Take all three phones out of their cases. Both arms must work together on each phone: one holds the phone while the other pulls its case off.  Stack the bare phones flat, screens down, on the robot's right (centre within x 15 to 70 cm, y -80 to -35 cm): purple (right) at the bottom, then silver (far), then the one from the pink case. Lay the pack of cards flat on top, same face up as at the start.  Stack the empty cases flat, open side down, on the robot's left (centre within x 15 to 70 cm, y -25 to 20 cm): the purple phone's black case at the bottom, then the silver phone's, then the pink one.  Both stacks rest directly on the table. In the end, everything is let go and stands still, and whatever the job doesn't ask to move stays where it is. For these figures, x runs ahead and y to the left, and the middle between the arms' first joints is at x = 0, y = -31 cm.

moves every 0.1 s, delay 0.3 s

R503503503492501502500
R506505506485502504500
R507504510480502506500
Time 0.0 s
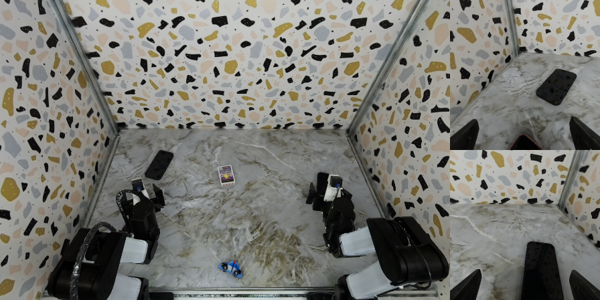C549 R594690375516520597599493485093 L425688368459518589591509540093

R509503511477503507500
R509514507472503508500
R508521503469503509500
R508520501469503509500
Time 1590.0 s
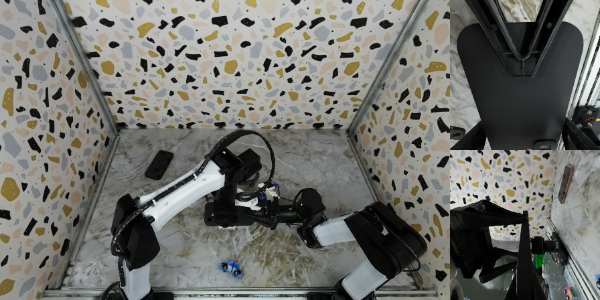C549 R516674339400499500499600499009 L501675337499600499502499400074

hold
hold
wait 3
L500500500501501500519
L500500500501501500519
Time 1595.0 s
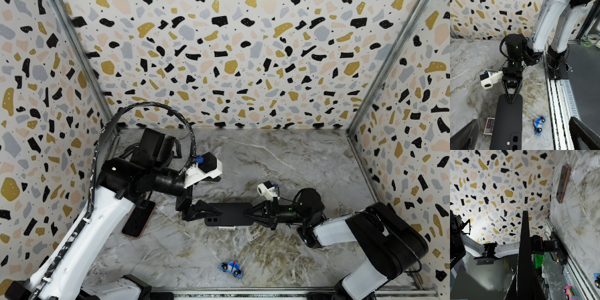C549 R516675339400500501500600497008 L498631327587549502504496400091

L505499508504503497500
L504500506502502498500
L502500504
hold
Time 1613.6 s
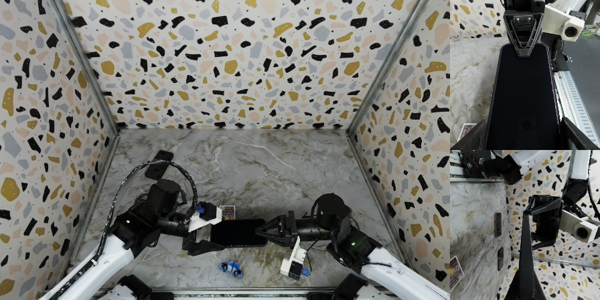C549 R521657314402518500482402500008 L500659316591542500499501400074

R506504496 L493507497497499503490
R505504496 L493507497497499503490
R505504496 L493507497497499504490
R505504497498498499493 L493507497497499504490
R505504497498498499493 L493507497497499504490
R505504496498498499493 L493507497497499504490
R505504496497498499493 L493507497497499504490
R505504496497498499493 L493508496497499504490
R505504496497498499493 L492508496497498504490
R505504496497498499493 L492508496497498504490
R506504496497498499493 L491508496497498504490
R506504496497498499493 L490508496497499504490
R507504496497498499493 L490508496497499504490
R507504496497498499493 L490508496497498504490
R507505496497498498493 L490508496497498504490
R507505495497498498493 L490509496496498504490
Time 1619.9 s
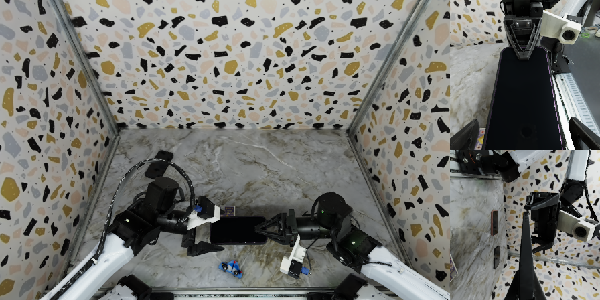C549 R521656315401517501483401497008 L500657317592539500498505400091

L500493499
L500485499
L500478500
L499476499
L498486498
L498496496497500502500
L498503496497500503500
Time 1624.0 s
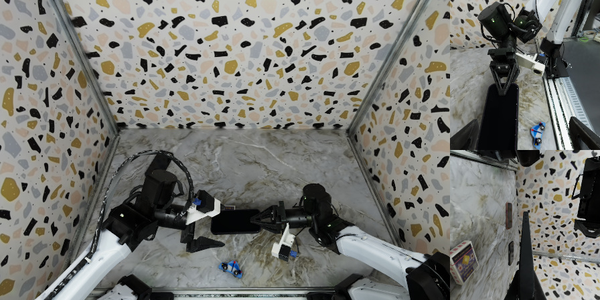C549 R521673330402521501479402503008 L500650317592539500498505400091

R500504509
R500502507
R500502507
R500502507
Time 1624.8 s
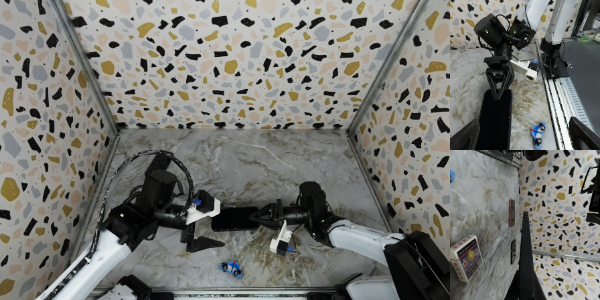C549 R521679334402521500479402502008 L500650317592539500498505400091

R499494503
R499494503
R499494503
R500497502
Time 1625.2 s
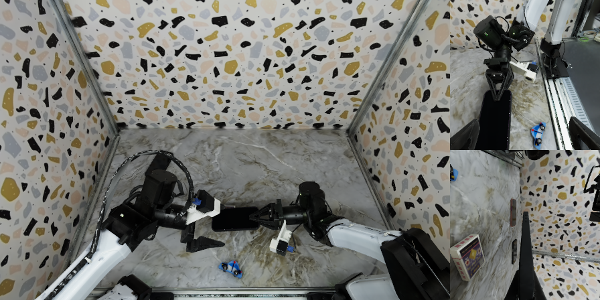C549 R521680335402521500479402502008 L500650317592539500498505400091

hold
R501503499
R500502499
hold
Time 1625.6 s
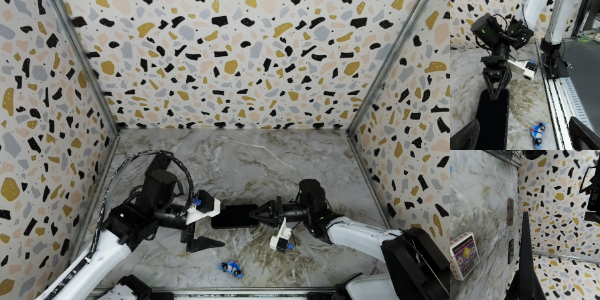C549 R521678336402520499480402500008 L500650317592539500498505400091

hold
hold
hold
L501498503500500504500
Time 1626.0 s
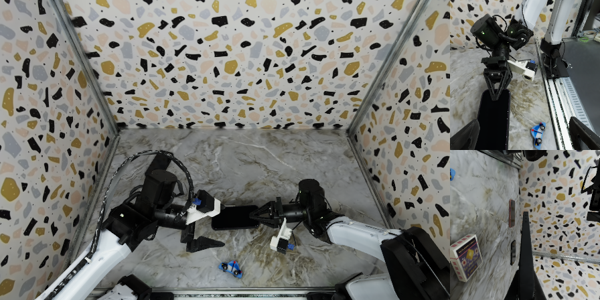C549 R521678335402521498479402502008 L500650317592539500498505400091

L502496506499500508500
L503504512499499517500
L501517515498498524500
L499532516496497530500
L496538517496496532500
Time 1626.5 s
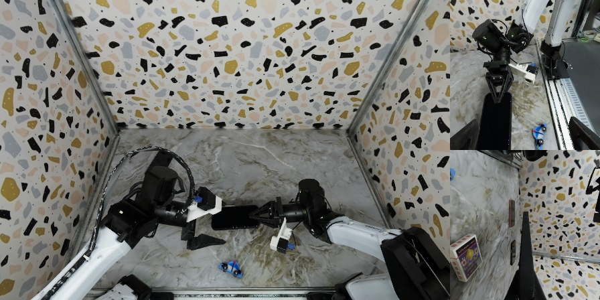C549 R521678335402521498479402502008 L501646318592540501498507400091

L494536515497496533500
L493533516498497533500
L492533516497497534500
L490534516497496534500
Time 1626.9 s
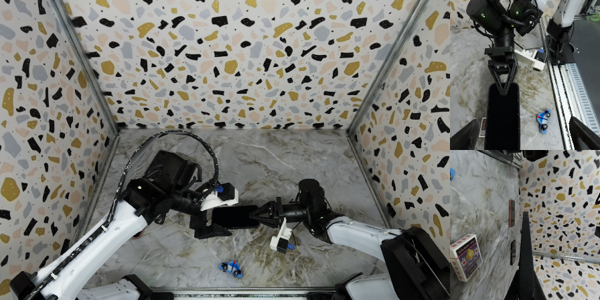C549 R521678335402521498479402502008 L505651324580561500497504400091

L489534515497496535500
L487532514497497535500
L487531515497497535500
L485530513496497534500
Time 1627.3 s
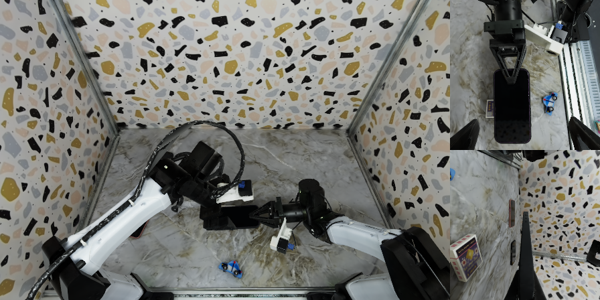C549 R521678335402521498479402502008 L508657330560580501498503400091

L483525507497497527500
L481523501497497522500
L481522498497497517500
L486520499497498515500
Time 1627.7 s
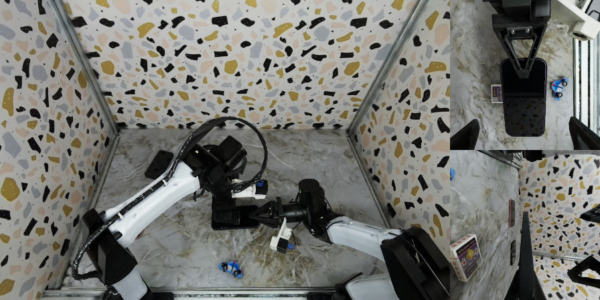C549 R521678335402521498479402502008 L510663337537593502498502400091

L488517499496498512500
L489517498496498510500
L489515497497498508500
L490517496497498508500
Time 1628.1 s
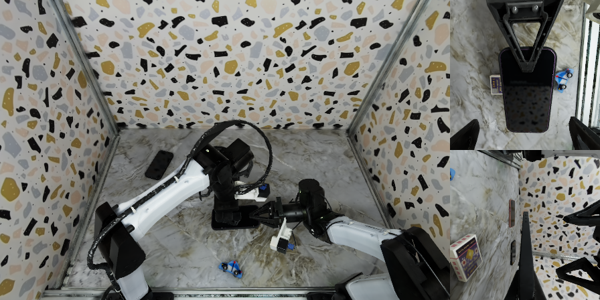C549 R521678335402521498479402502008 L509667338526597502499502400091

L490519496497499507500
L491522495497499507500
L490520495497499507500
L490516496497499507500
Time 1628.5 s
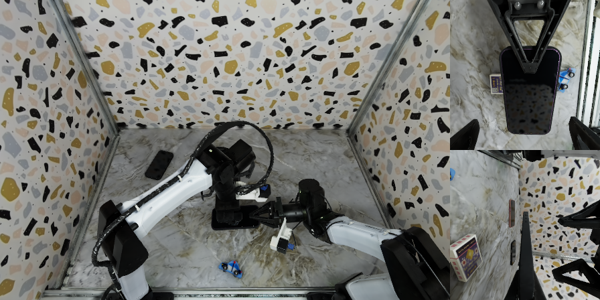C549 R521678335402521498479402502008 L509669338524597502500502400091

L490512496497499507500
L489512496497499507500
L489512495497499507500
L489512495497499507500
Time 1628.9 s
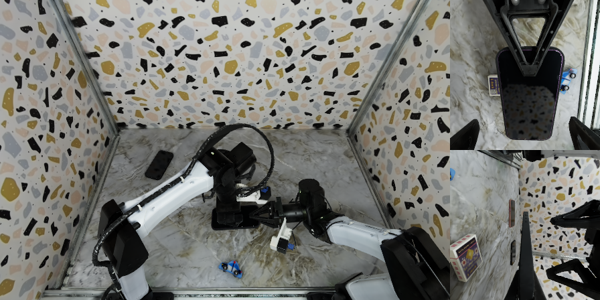C549 R521678335402521498479402502008 L509671338524597502500502400091

L489512495497499506500
L491509495497499505500
L494506496497499504500
L497503498
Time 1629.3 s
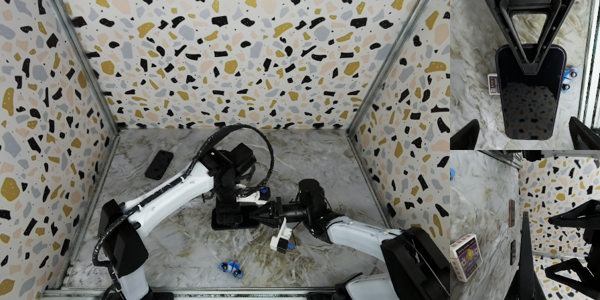C549 R521678335402521498479402501008 L508672338522598502500502400091

L498502499
hold
hold
L501498501
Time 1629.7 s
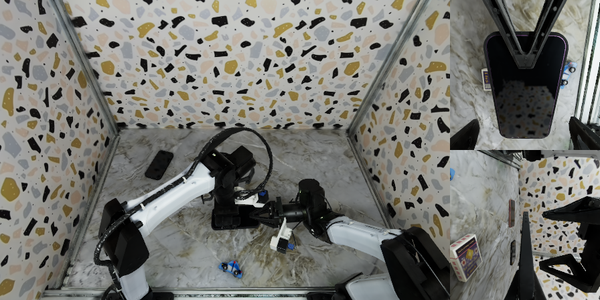C549 R521678335402521498479402501008 L506674337518598499501499400091

L501498501
L501498501
L501498501
L501498501
L502498501
L502498501
L502501501501501499463
L502504501501501499463
L502507501501502499480
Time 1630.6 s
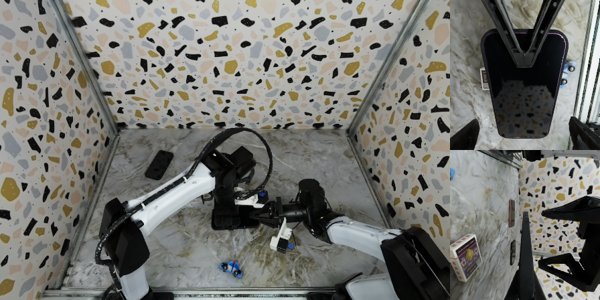C549 R521678335402521498479402501008 L506674337517598499501499400091

L502509501
L501512501501503499500
L501512500501503499500
L502512501502503499500
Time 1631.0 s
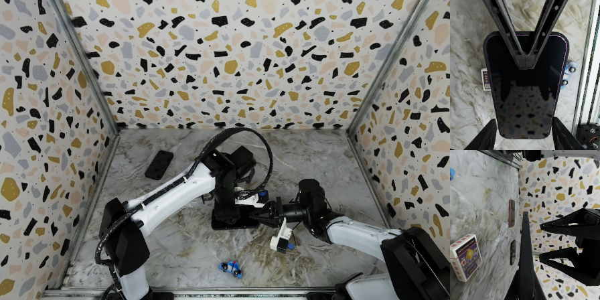C549 R521678335402521498479402501008 L506675337518598499501499400055

L502510501502503498500
L502507501502503498500
L501504500502503498500
L501502500502502498500
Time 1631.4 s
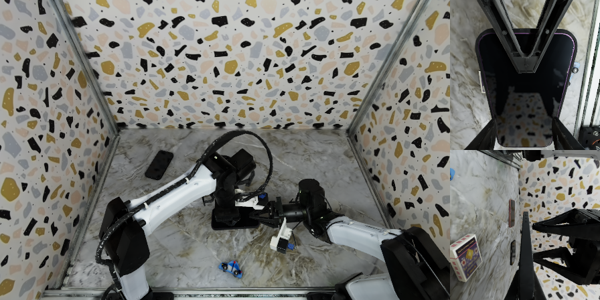C549 R521678335402521498479402501008 L507678337518598499500499400055

hold
hold
hold
hold
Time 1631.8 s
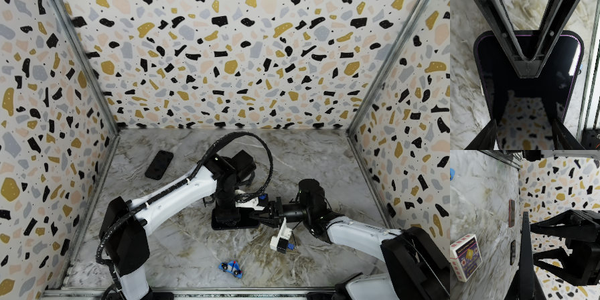C549 R521678335402521498479402501008 L507679338518598500499500400055

hold
hold
hold
hold
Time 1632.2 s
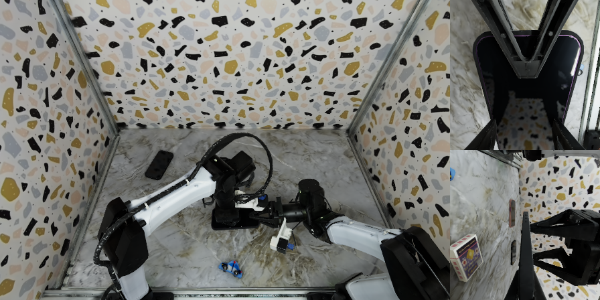C549 R521678335402521499479402502008 L507680338519598501498501400055

hold
L499498499500500501535
L499496499500500501535
L499497499499500501518
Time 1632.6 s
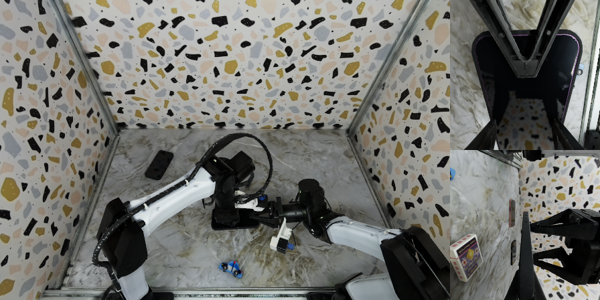C549 R521678335402521499479402502008 L507680338519598501498501400055

R501499503 L500497496
R501499503 L500497496
R501499502 L500497496
R501499502 L500497496
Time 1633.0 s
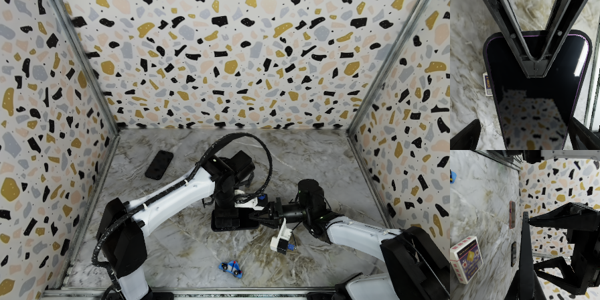C549 R521679335402521497479402502008 L507679339519598502498503400089

R501499502 L500497496
R501499502 L500497496
R501500502 L500499496
hold
R499501498 L504500503
R499501497 L504500505
R499501497 L503501505
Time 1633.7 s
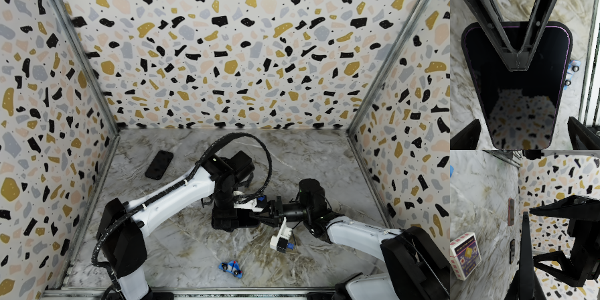C549 R521678336402520499479402500008 L506679336518598499498499400089

R500501497 L503502504
R500501497 L502503504
R499501497 L502501503
R500501497 L502500503
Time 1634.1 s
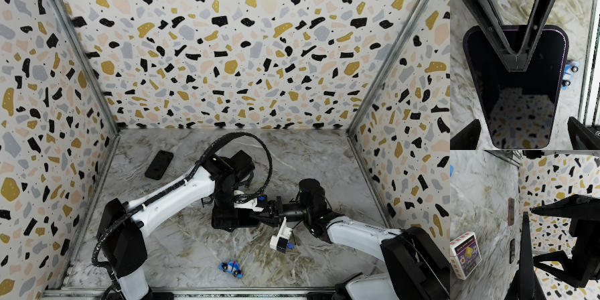C549 R521678336402521500479402501008 L506678336518598499498500400089

R500501498
hold
L500502501
L500504500
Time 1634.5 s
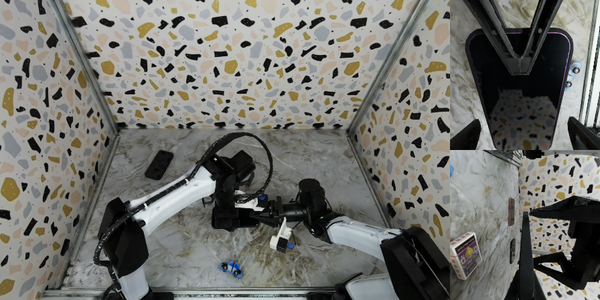C549 R521678336402521500479402501008 L507679337519598499498500400089

L500505500
L499507499
L498507498
L497508498
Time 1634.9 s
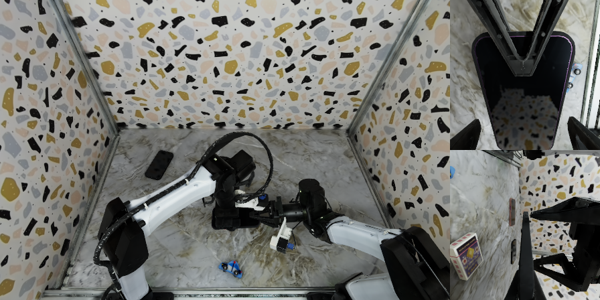C549 R521678336402521499479402502008 L507678338519598500498501400089

L496508497
L496508496
L496508496
L496508496
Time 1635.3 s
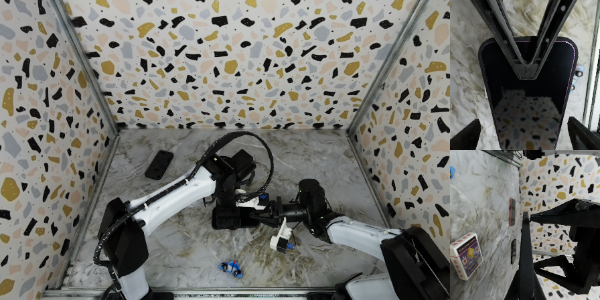C549 R521678336402521499479402502008 L508678338521598501498502400089

L496506497
L497504498
L498502499
hold
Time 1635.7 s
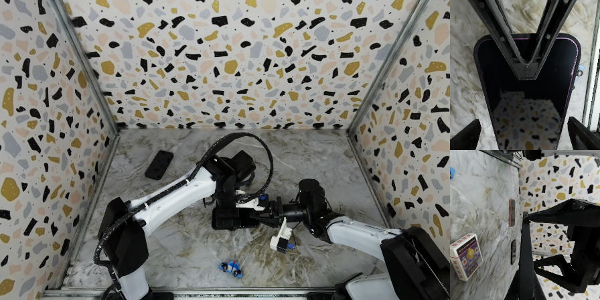C549 R521678336402521499479402502008 L508679338520598501498501400089

hold
hold
L500501500
hold
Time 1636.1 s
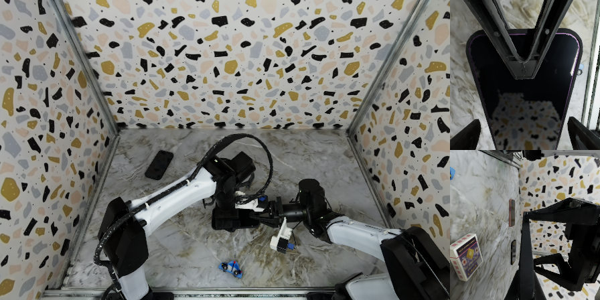C549 R521678336402521499479402502008 L507680337519598500498500400089

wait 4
L500501500500500499495
L500501500500500499495
L500500500500500499495
L501497501501500499495
L501497501501500499495
L501497500501500499495
L500497500501500499495
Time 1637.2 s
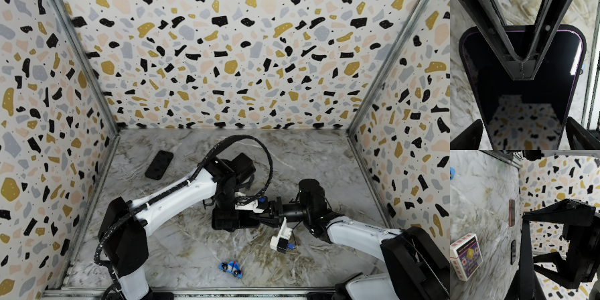C549 R521678336402521499479402502008 L507681337518598500497500400083

L500497500500500499495
L500497501501500499495
L501497501501500499495
L501498500501500499495
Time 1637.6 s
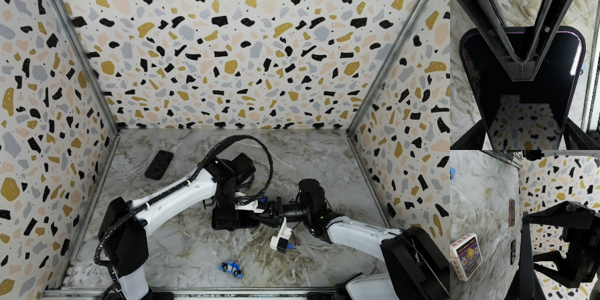C549 R521678336402521499479402502008 L507681337518598500497500400076

L501498501501500499495
L500498501501500499508
L501498501
L501498500
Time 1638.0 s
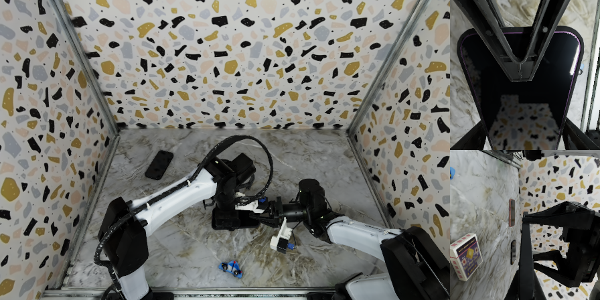C549 R521678336402521499479402502008 L507681337518598499497500400074

L501498500
L501498501
L500498501
hold
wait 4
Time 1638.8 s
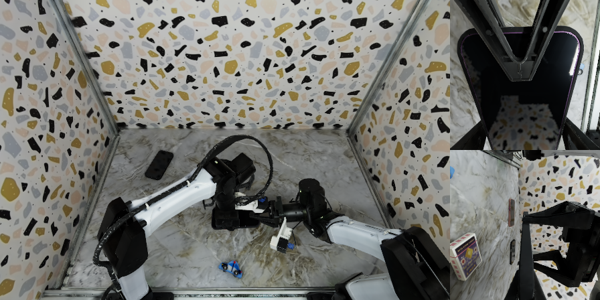C549 R521678336402521499479402501008 L507681337519598500497501400074

L501500500500500500490
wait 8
R500501499500500500517
R500501499500500500517
R500501500500500500513
hold
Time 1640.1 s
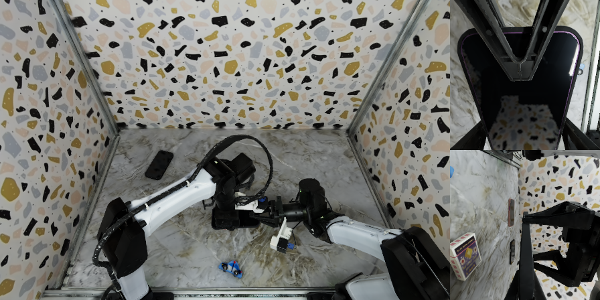C549 R521678336402521499479402501009 L507681337519598500497501400074

R500502501 L498500498
R500502500 L498500498
R500502500 L498500498
R501502501 L498500498
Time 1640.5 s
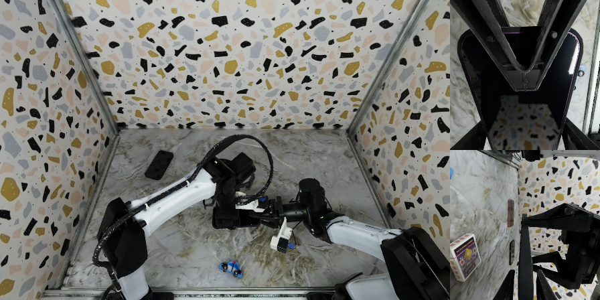C549 R521678336402520498480402501023 L508681338520598501497502400074

R501502501 L498500498
R500502500
R500502500
R500502500
R501502501
R500502500
R500502500
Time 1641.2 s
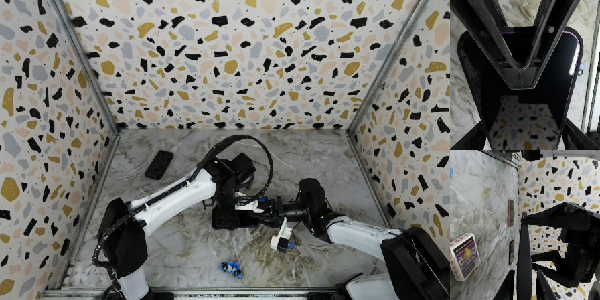C549 R521678336402520498480402500023 L507681337519598500497501400074

R500502500
R501502501
R501502501
R500502500
R507501500
R515499500
R521498499
R524495496
R522495493498497500500
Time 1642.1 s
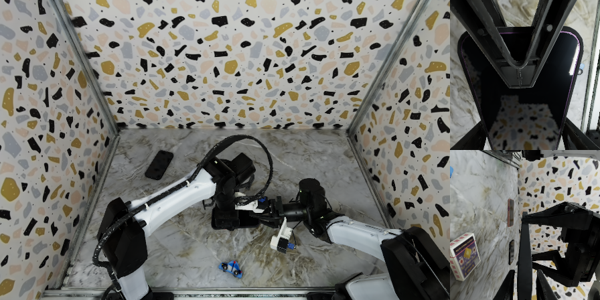C549 R522678336402520499480402500023 L507681337519598500497501400074

R518495491497498502500
R511496491497497503500
R505499491497496502500
R502500491497496502500
